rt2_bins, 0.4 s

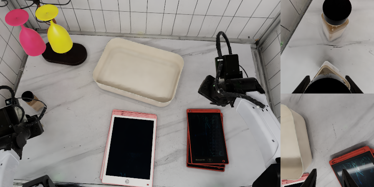R 377 -243 154, 40 7 -91, -43 -87 -26, 40. L 234 410 92, 50 24 -83, 43 -90 0, 54. Camera 14 -3 877, 43 1 -90, 5 -100 1

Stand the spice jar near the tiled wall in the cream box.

0 128 128 128 128 128 128 144 142 94 156 128 127 108 217
